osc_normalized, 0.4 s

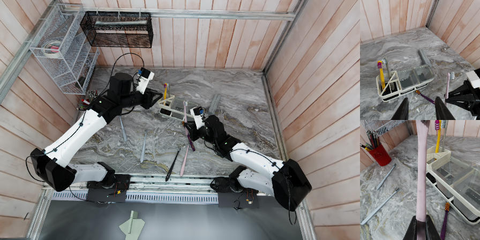R 242 -66 158, 61 69 -40, 63 -72 -28, 12. L 302 66 304, 55 -69 -46, -65 -71 28, 34. Camera -198 -47 961, 50 2 -87, 3 -100 0

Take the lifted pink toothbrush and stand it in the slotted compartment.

[0.118, 0.212, 0.073, -0.009, 0.008, -0.005, 1.00, -0.002, -0.004, -0.010, 0.002, 0.011, -0.005, 0.27]
